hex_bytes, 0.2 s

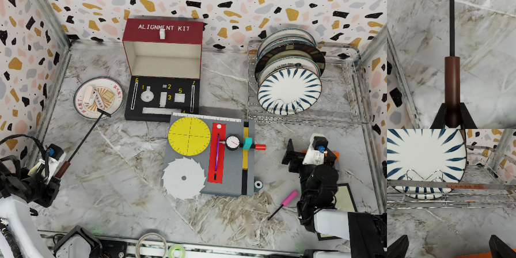R 360 799 330, 17 26 95, 99 -5 -16, 93. L -380 770 206, 5 89 45, 90 15 -41, 16. Camera 887, 1 90 43, 100 -1 0

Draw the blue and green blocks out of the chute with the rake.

8008008008008008000008C37CD8036AB7D1B67FFF
